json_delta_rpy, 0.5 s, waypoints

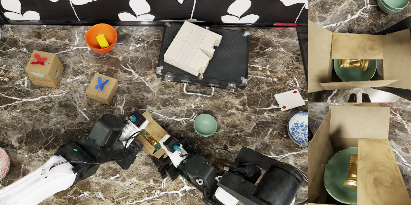R 248 -9 25, 65 67 -37, 71 -70 -1, 83. L 240 61 85, 33 -55 -77, -70 -68 19, 7. Camera -1 -3 939, 40 2 -92, 1 -100 -2

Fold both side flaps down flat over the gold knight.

{"right": {"grip": 0.87}, "left": {"position": {"x": 9.4, "y": -11.9, "z": 0.8}, "rotation": {"roll": 6.7, "pitch": 14.1, "yaw": -2.4}, "grip": 0.07}}
